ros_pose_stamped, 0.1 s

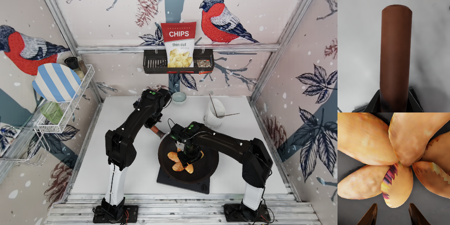R 198 -40 107, -16 2 -99, 47 -88 -9, 43. L 390 162 182, 19 29 -94, 80 -60 -2, 31. Camera -119 51 884, 64 0 -77, -1 -100 -1
right_pose: {position: {x: 0.1979, y: -0.0403, z: 0.1068}, orientation: {x: -0.967, y: -0.243, z: 0.073, w: 0.029}}
right_gripper: {position: 0.0427}
left_pose: {position: {x: 0.3904, y: 0.1620, z: 0.1823}, orientation: {x: -0.881, y: -0.440, z: -0.152, w: 0.087}}
left_gripper: {position: 0.0312}

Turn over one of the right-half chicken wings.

right_pose: {position: {x: 0.1947, y: -0.0426, z: 0.0960}, orientation: {x: -0.953, y: -0.289, z: 0.086, w: 0.001}}
right_gripper: {position: 0.0422}
left_pose: {position: {x: 0.3903, y: 0.1620, z: 0.1822}, orientation: {x: -0.881, y: -0.439, z: -0.152, w: 0.087}}
left_gripper: {position: 0.0245}
